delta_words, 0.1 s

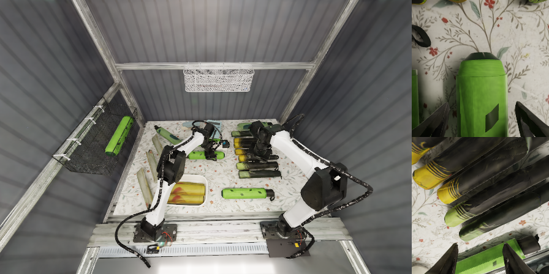R 270 653 378, 6 99 8, 87 -1 -49, 51. L 51 759 469, 44 90 -1, -1 -1 -100, 72. Camera 795, -1 77 63, 100 1 0

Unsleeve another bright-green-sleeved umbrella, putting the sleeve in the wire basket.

R right 0 open 1 L right 3 down 10 away 1 ccw 1 close 12
